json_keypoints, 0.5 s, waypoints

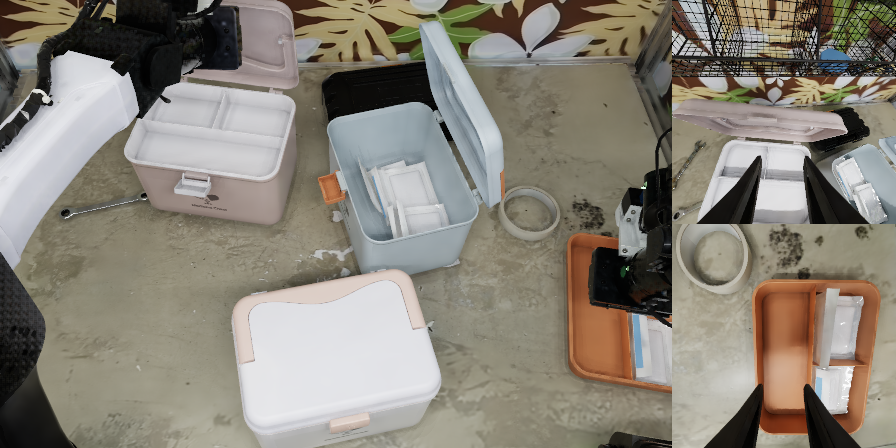R 244 -350 75, 28 -7 -96, -21 -98 0, 43. L 507 142 284, 81 -16 -56, -13 -99 8, 44. Camera -98 16 789, 54 -2 -84, -3 -100 0
{"right": {"points": [209.9, -342.5, 189.8, 250.8, -319.5, 74.9, 237.4, -381.1, 75.1]}, "left": {"points": [409.2, 160.9, 352.1, 502.3, 110.6, 287.0, 510.8, 173.7, 281.8]}}

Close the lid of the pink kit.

{"right": {"points": [210.1, -342.5, 189.8, 251.0, -319.4, 74.9, 237.6, -381.3, 75.2]}, "left": {"points": [426.3, 175.3, 359.9, 529.2, 121.8, 315.6, 541.4, 184.4, 314.3]}}
